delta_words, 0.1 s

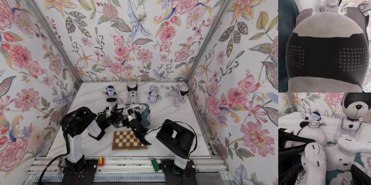R -76 707 370, -40 29 87, 91 0 42, 95. L -134 728 406, 70 14 71, 7 -99 12, 59. Camera 796, 0 77 64, 100 0 0

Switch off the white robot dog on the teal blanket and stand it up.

R left 5 down 4 away 8 tipright 1 open 1 L right 0 tipaway 0 close 41
